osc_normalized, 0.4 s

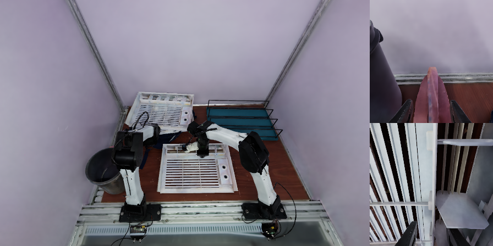R 305 -21 44, -2 -1 -100, 100 -2 -2, 35. L 338 427 118, 4 96 -28, 100 -4 0, 42. Camera -116 77 861, 63 0 -78, -1 -100 -1

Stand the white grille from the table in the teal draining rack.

[-0.006, 0.021, -0.067, -0.003, -0.062, -0.007, 0.30, 0.000, 0.000, 0.000, 0.000, 0.000, 0.000, 0.02]
